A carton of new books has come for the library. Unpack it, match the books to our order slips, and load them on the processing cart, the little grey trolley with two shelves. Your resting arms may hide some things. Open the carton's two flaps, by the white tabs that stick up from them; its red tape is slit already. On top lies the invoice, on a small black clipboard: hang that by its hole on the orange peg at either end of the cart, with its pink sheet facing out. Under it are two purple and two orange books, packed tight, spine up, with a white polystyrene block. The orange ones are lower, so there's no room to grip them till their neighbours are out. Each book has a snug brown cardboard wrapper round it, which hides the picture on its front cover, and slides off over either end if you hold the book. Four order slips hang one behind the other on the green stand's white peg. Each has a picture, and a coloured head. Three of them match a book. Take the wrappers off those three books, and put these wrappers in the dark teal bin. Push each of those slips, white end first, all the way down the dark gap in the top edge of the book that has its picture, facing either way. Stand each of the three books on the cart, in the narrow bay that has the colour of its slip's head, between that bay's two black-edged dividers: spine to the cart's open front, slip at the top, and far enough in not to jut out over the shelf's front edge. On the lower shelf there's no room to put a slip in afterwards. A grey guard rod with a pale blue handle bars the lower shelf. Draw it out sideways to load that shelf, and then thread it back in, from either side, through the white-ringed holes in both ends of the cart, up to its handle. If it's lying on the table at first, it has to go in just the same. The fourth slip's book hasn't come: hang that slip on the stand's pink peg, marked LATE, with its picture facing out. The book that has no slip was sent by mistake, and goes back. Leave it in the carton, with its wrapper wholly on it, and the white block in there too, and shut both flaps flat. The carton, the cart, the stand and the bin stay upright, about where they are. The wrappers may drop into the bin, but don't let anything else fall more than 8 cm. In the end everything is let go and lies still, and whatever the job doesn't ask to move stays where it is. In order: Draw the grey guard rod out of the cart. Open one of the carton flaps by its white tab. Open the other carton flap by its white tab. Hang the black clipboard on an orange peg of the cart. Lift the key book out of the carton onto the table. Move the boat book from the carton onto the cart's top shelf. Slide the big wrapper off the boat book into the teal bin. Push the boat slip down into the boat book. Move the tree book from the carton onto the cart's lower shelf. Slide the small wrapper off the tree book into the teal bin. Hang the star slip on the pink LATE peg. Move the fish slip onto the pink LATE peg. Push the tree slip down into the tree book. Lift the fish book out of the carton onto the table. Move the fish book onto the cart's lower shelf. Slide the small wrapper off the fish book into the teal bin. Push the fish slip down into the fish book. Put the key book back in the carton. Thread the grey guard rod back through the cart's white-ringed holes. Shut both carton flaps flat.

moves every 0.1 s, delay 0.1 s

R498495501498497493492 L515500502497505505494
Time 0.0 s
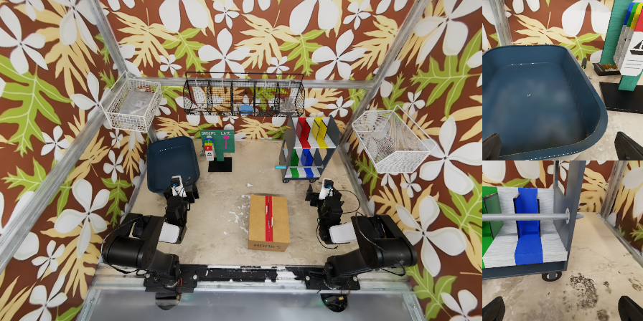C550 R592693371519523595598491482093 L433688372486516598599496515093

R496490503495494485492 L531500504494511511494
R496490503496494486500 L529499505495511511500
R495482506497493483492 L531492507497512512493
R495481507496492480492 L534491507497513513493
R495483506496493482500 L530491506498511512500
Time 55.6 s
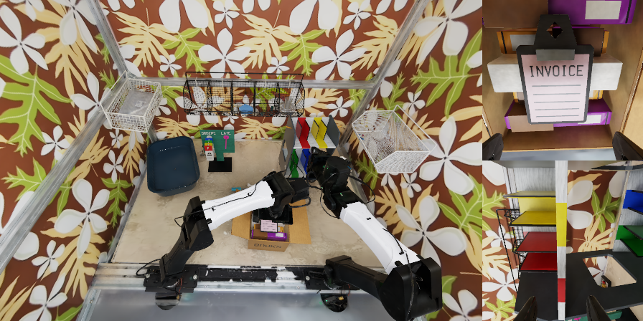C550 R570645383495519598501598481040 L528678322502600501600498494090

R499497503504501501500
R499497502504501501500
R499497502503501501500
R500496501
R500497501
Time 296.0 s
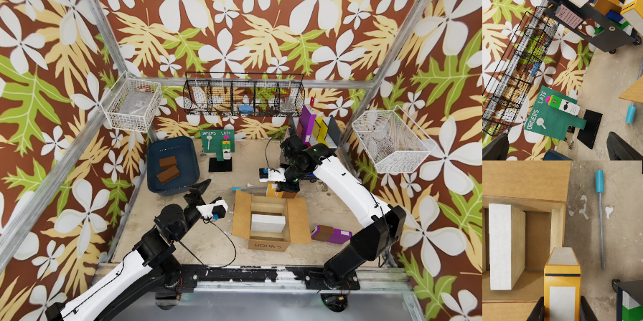C550 R537665352469594512502488599025 L476648340554509584539585466080

R527488509509492502490
R526492509509491502490
R532496511509491501490
R526492509509493502490
R524494508509492501490
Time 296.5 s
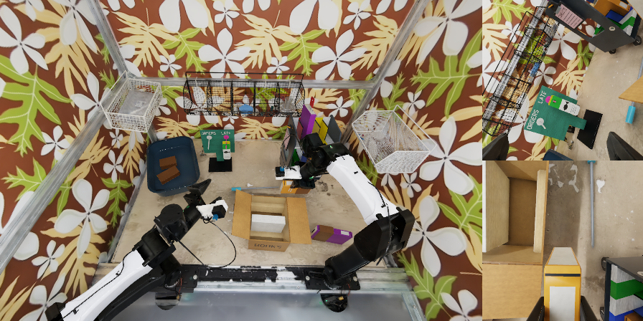C550 R552668358471595515499484599025 L476648340554509584539585466080

R525497507508492501490
R530502507507492500490
R525499506506494501490
R522501505505493500490
R523506504503492500490
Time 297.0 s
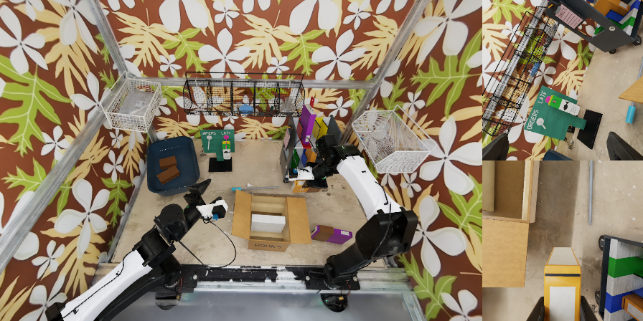C550 R564672361473595516495482598025 L476648340554509584539585466080

R528513503501492500490
R523511502500494500490
R521515499497493501490
R520518496496493501490
R524523493493493502490
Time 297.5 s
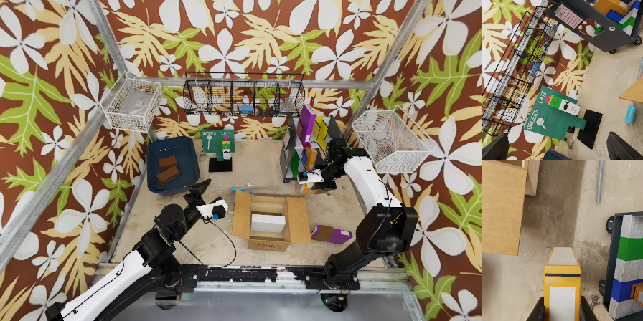C550 R576679362474596513490484598025 L476648340554509584539585466080

R519517494495494502490
R515518490493494503490
R511519486492494504490
R511521483491495505490
R509517485492496504490
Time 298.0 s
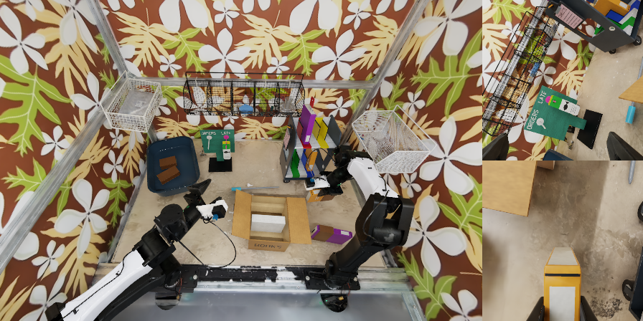C550 R585689359473596502486494599025 L476648340554509584539585466080

R503513491495497504490
R498510496498497503490
R497508498500498503490
R496508498500498503490
R496506498500499503490
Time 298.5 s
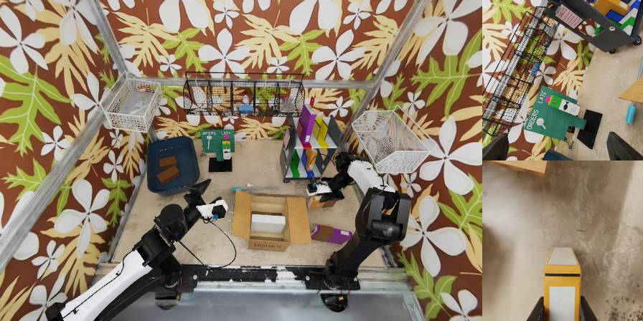C550 R588696356472596496485500599025 L476648340554509584539585466080

R496506498
R496505498499499503490
R496504498499499503490
R496504497499499503490
R496504496499499503490
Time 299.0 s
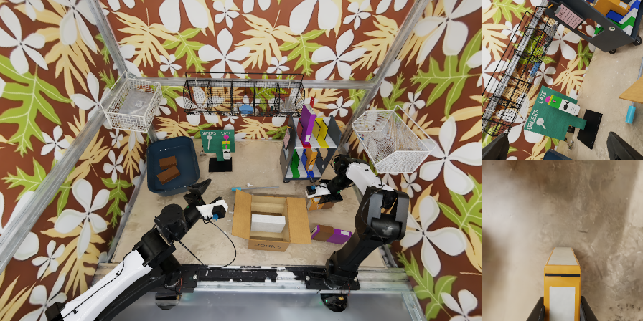C550 R588701356472596496484500599025 L476648340554509584539585466080

R495502496499499503490
R495502496499499503490
R496501496
R496501497
R496501496
R496501497
R496501497
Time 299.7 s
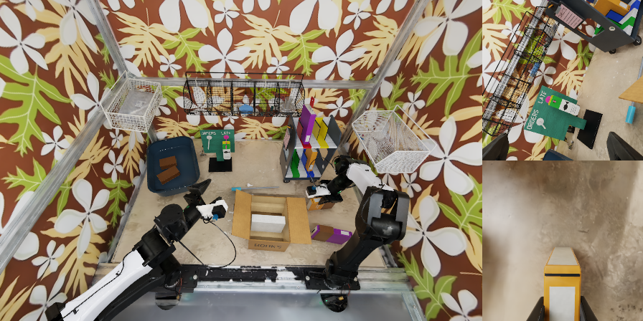C550 R588701356471596496485499599025 L476648340554509584539585466080

R496501497
R496501496
R496501497
R496501497
R496501497
R496501496
R498501498498499501508
R499501499
R499501499498499501533
R499501498498499501532
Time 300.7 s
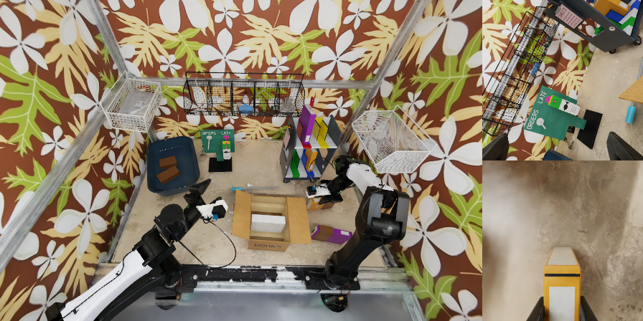C550 R588701356471596497484499599025 L476648340554509584539585466080

R499499498498500501518
R499497498
R499497498
R499497498
R502488498499500495500
R504479498500501489500
